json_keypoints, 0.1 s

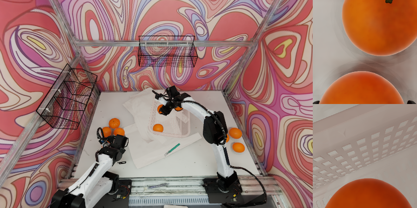R 467 15 102, 28 48 -83, 85 -52 -2, 63. L 172 332 42, 34 37 -87, 75 -67 1, 77. Camera -119 65 881, 63 -1 -77, -1 -100 0
{"right": {"points": [433.3, -42.9, 201.7, 431.8, 37.0, 103.0, 502.7, -6.6, 101.7]}, "left": {"points": [131.9, 287.7, 145.6, 208.7, 299.8, 42.1, 136.3, 364.6, 41.5]}}

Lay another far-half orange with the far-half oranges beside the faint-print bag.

{"right": {"points": [411.0, -68.0, 295.8, 426.5, 18.4, 205.5, 491.8, -20.5, 211.7]}, "left": {"points": [124.1, 289.1, 158.3, 195.1, 303.3, 50.9, 121.1, 367.1, 54.9]}}
